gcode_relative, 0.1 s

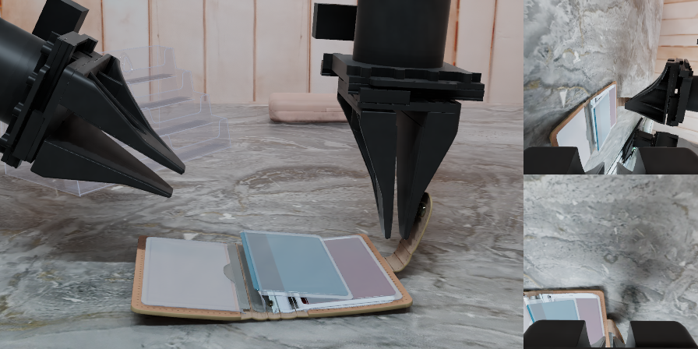R 212 -135 37, -3 5 -100, 3 -100 -6, 8. L 202 8 68, 3 -88 -48, 3 -47 88, 13. Camera -190 -52 187, 96 0 -29, 0 -100 0

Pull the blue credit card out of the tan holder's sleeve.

T1 G91 G1 X0.0 Y-1.6 Z-1.9 A0.0 B0.1 C-0.1 S9.7
T2 G91 G1 X-0.1 Y-0.3 Z0.4 A0.0 B0.0 C0.0 S14.2
